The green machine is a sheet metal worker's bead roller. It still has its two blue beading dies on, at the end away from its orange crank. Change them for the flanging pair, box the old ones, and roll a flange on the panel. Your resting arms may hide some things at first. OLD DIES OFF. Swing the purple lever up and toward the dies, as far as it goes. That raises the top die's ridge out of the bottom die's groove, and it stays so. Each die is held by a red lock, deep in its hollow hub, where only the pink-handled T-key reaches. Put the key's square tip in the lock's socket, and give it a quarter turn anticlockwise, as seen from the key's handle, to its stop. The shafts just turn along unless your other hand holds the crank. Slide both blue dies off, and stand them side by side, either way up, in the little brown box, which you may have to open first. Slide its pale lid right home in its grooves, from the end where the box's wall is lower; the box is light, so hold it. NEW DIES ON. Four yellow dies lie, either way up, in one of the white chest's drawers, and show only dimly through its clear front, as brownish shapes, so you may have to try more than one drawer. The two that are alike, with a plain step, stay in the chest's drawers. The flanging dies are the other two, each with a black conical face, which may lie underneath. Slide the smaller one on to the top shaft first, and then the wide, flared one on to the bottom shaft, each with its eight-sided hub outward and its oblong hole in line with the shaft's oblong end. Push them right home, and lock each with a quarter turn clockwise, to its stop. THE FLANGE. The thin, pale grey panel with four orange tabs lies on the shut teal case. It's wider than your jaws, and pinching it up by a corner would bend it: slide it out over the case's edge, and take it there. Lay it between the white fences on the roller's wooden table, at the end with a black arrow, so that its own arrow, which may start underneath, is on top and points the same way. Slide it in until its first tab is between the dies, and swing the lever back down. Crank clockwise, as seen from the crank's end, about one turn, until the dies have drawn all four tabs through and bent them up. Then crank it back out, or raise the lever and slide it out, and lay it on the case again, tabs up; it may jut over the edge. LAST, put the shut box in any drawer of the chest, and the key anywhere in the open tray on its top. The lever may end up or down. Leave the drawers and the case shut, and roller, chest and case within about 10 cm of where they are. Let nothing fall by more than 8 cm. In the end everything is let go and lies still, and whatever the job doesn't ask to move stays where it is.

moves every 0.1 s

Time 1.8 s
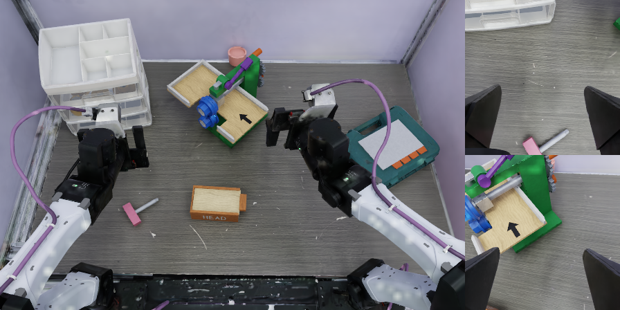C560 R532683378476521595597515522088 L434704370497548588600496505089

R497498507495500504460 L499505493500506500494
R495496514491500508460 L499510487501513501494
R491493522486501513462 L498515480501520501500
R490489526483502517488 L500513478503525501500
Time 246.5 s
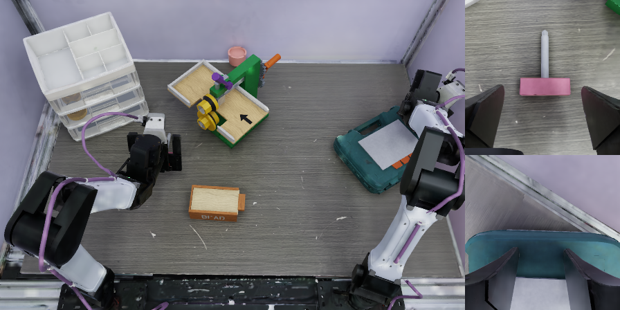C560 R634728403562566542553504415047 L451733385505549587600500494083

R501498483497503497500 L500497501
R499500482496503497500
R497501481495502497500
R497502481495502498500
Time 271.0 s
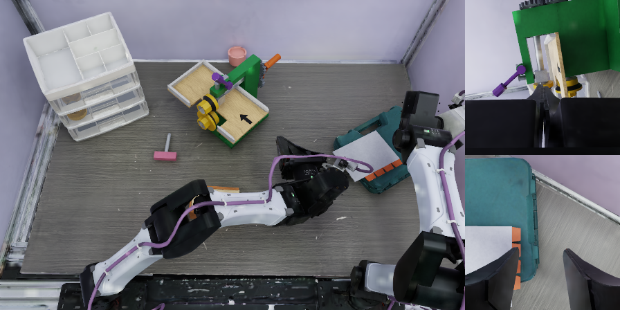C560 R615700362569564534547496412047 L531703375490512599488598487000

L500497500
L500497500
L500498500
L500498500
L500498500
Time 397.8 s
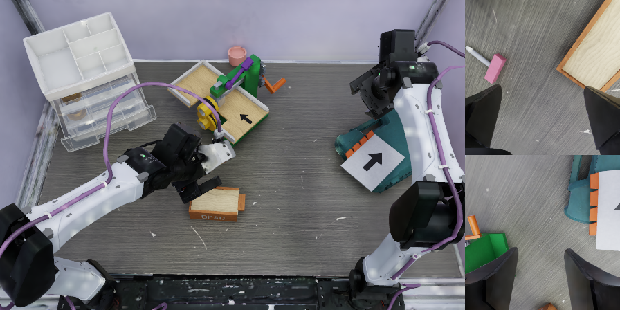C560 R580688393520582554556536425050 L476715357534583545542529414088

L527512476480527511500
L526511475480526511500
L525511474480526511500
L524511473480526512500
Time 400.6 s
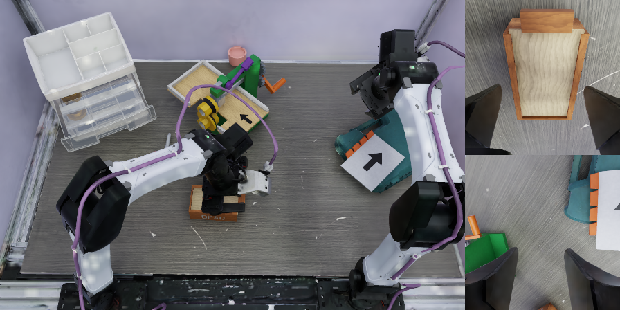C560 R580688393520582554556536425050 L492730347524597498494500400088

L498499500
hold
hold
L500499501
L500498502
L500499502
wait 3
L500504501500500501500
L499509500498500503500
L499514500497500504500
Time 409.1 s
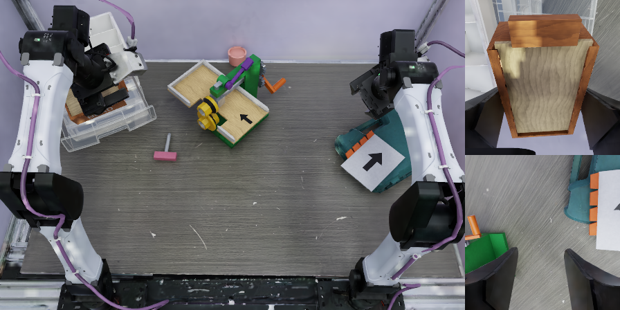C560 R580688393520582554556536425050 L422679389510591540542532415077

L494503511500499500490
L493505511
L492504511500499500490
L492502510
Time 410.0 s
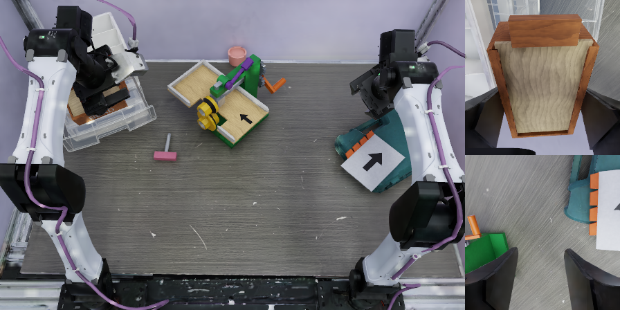C560 R580688393520582554556536425050 L421683391510592537542529414077

L494496506
L496497505
L499499504
L501500503
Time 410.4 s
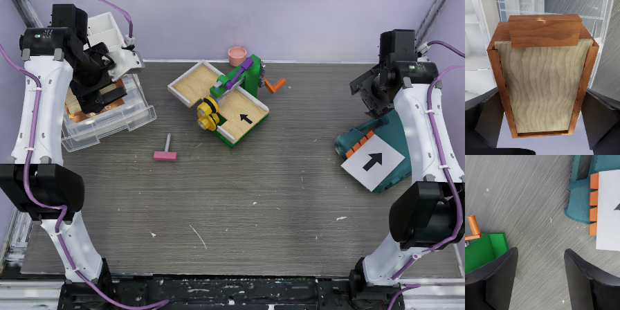C560 R580688393520582554556536425050 L420682392510592538542531415077

L501500502
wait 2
L500507503499500500490
L499515505496499500490
L498522506494499500490
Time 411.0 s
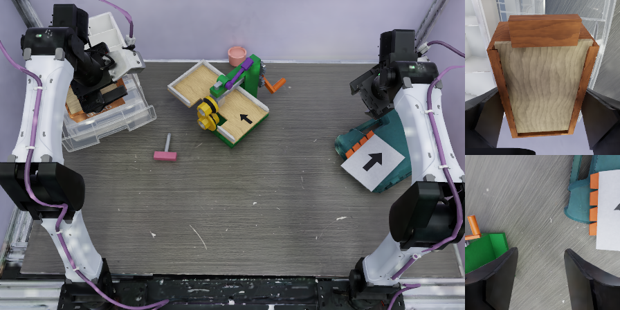C560 R580688393520582554556536425050 L420684393510592537542530414077

L497528506492499500490
L497527505492499500490
L496524504493499500490
L496521502494499500490
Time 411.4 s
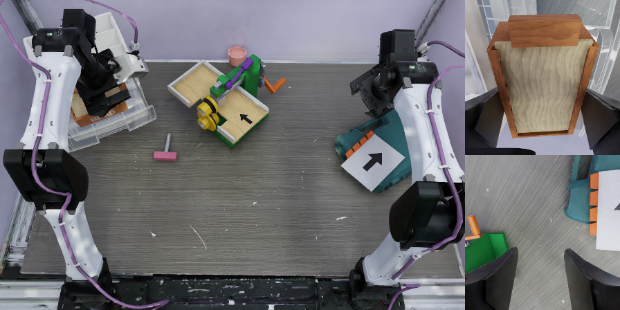C560 R580688393520582554556536425050 L419692395510595530543523413077

L496519502495499500490
L497517501495499500490
L497517500494499500490
L497519499494499500490
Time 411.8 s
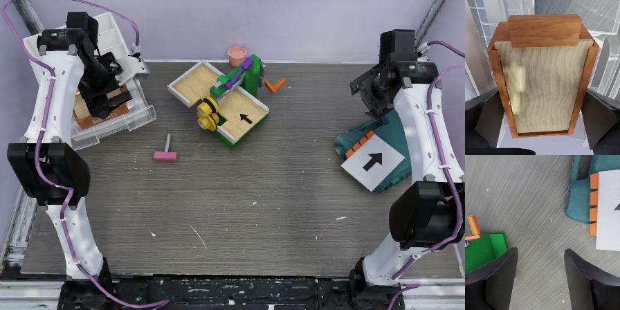C560 R580688393520582554556536425050 L419696397510596526543520412077

L497518498494499500490
L497511497496499500490
L498507496496499500490
L498506495497500500490
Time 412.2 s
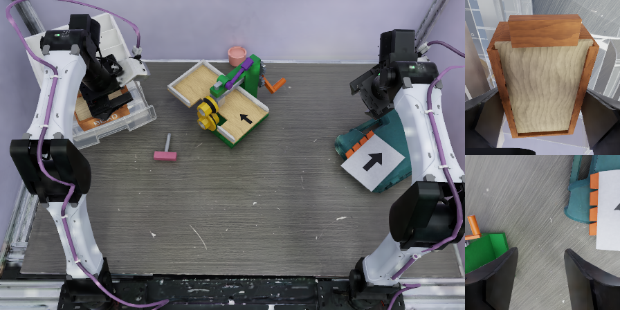C560 R580688393520582554556536425050 L418699397510596525543518412077

L499505495497500500490
L499504494
L499504494
L499504494
L499504494
L499503494497499500514
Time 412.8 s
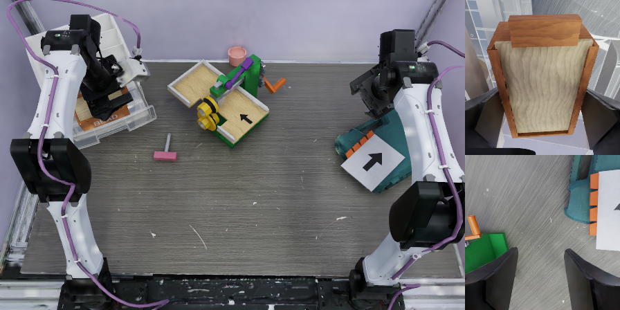C560 R580688393520582554556536425050 L418699398510597524543518412077

L499503494
L499502495
L500502495498500500490
L501501496498500500489
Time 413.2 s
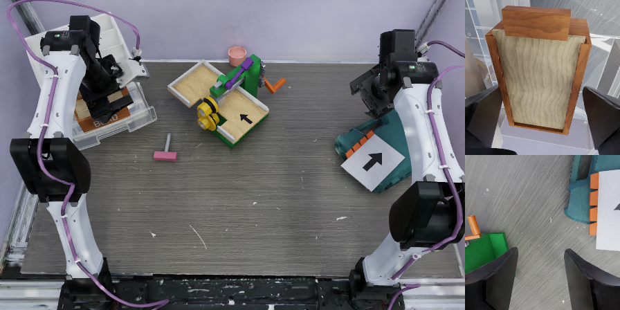C560 R580688393520582554556536425050 L418700397510597523543517412082

L501501496498500500492
L501500497
L501499498
L501499498
L501499498499500500508
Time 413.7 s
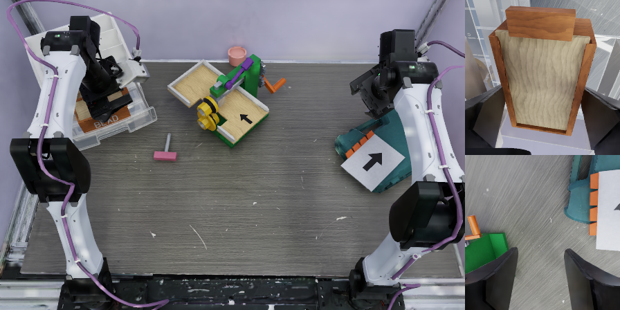C560 R580688393520582554556536425050 L418700397510597523543517412080

L501499498499500500508
L501499499500500500507
L500499502
L500499503
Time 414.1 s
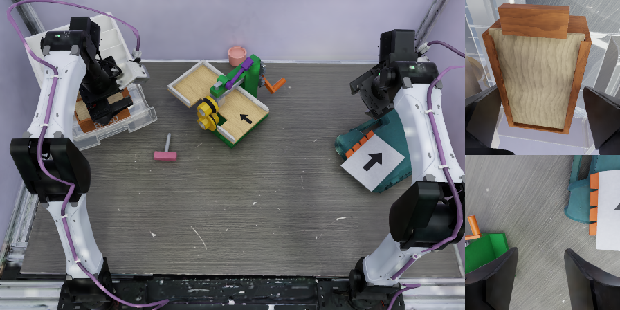C560 R580688393520582554556536425050 L418700396510597521543515411087

L500499503
L501499503
L500499503
L501493501503500500500
L502487500504500500500
L502482498505500500500
L502476497507500500500
L502468496509500500500
L503463494511500500500
L504459493512501500500
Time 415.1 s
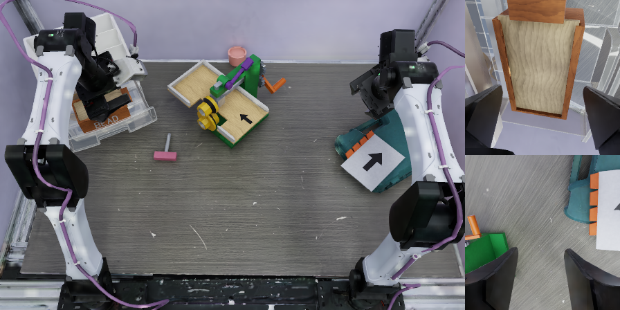C560 R580688393520582554556536425050 L418693395510596528543521412087

L504457493513501500500
L504468495510501500500
L504480498506501500500
L504490500504501500500
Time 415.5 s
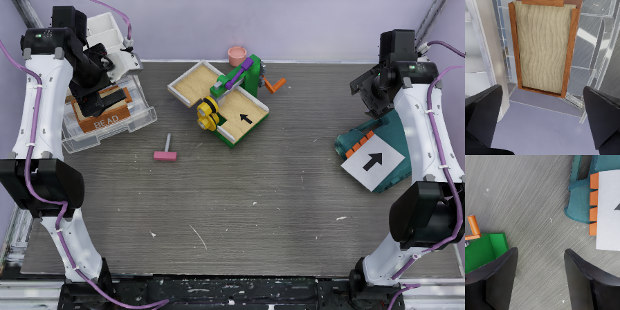C560 R580688393520582554556536425050 L418685393509593535543528414087

L504495502
L504496502
L504496502
L503496502
L502496502
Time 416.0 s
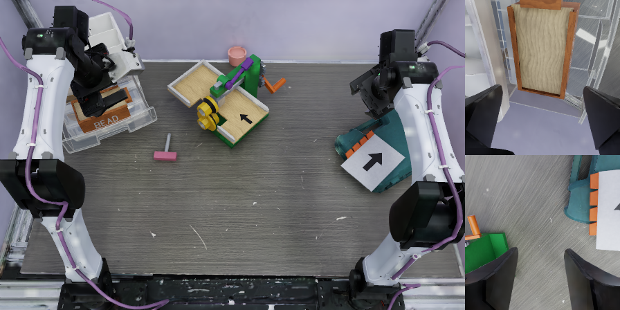C560 R580688393520582554556536425050 L419685393510593536543529414087

L500496502
L500498502
hold
L500502501
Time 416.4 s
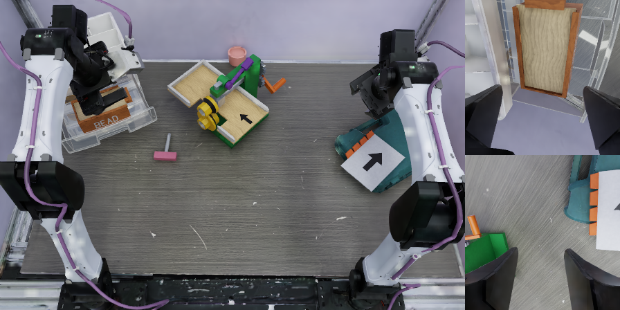C560 R580688393520582554556536425050 L419683393510592538543530415087

L500502501
hold
hold
L502500495500493500500
L505499491501486500500
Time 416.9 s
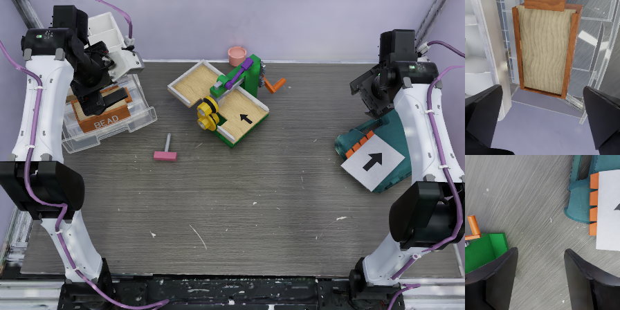C560 R580688393520582554556536425050 L419684393509592537544530415087

L507499485503479499460
L506495483506474499460
L504493483509471499460
L502492486511469498482
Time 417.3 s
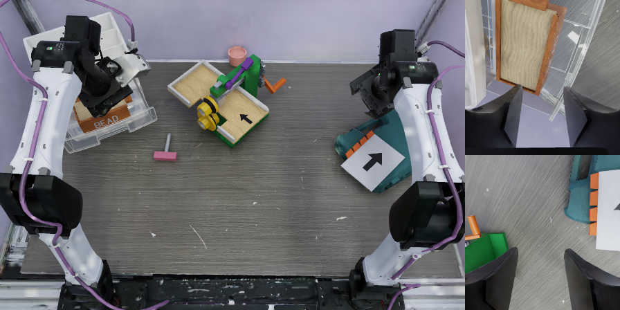C560 R580688393520582554556536425050 L423684386503591541561531427039

L502495488511469497486
L502497489511469497500
L502500490512469496500
L502501490513469495500
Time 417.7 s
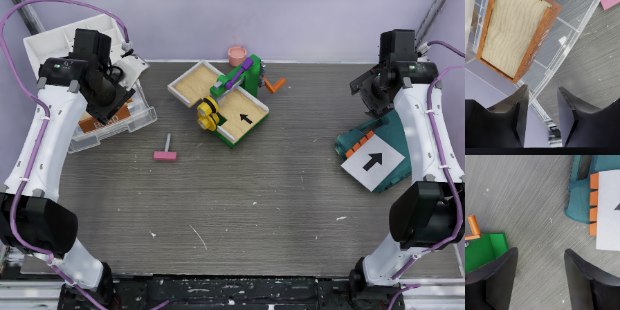C560 R580688393520582554556536425050 L426684380495587548578534447030

L501502492514469494500
L500503495515469494500
L499506498515470493500
L499508499516470493500
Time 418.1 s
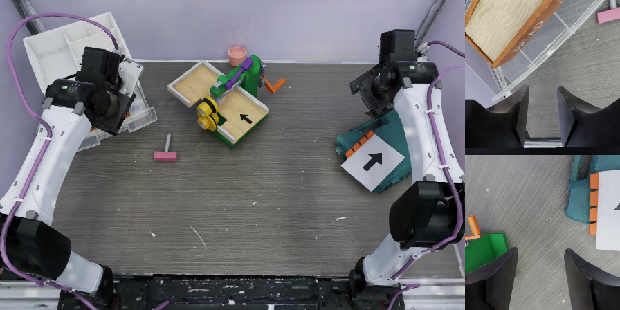C560 R580688393520582554556536425050 L428687375487583555590532472030

L499509500516471492500
L499508501517471492500
L499508502518472491500
L499508502519472491500
